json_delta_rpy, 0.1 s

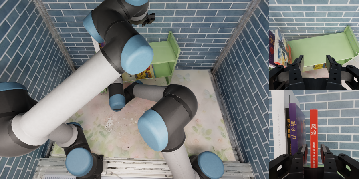R 513 178 400, 97 18 17, 18 -98 0, 26. L 478 39 612, 65 0 -76, 0 -100 0, 42. Camera -113 29 1000, 55 3 -83, 2 -100 -2

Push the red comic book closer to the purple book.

{"right": {"grip": 0.31}}
